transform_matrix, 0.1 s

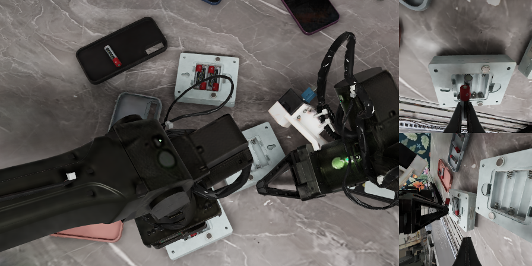R 176 -59 72, -14 83 -53, 25 -49 -83, 0. L 126 55 59, -8 -9 -99, 40 -91 5, 9. Camera 11 13 723, 35 3 -94, 1 -100 -3
right matrix: 0.958 0.252 -0.137 0.176 0.249 -0.491 0.835 -0.059 0.143 -0.834 -0.533 0.072; gripper: 0.000
left matrix: 0.912 0.402 -0.076 0.126 0.395 -0.914 -0.093 0.055 -0.107 0.055 -0.993 0.059; gripper: 0.009

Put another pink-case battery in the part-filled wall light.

left matrix: 0.907 0.411 -0.092 0.126 0.406 -0.911 -0.067 0.060 -0.111 0.023 -0.994 0.050; gripper: 0.003
